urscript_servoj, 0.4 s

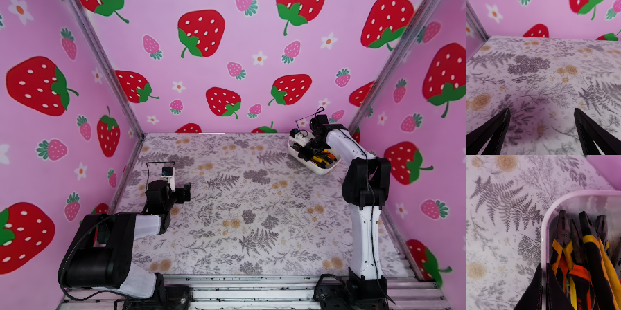R joints 2 140 124 -56 -10 -37, 550 -262 61, 32 18 -93, 63 -77 6, 7. L joints 1 91 24 37 4 0, 388 296 73, 86 -6 -51, -5 -100 5, 93. Camera -49 63 797, 64 0 -77, -1 -100 -1
servoj([0.0345, 2.4418, 2.1582, -0.9835, -0.1702, -0.6523]) # right
rq_move(235) # right
servoj([0.0118, 1.5815, 0.4226, 0.6537, 0.0722, -0.0070]) # left
rq_move(0) # left

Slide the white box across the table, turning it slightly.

servoj([0.1603, 2.2100, 1.7819, -0.8403, -0.1413, -0.4173]) # right
rq_move(255) # right
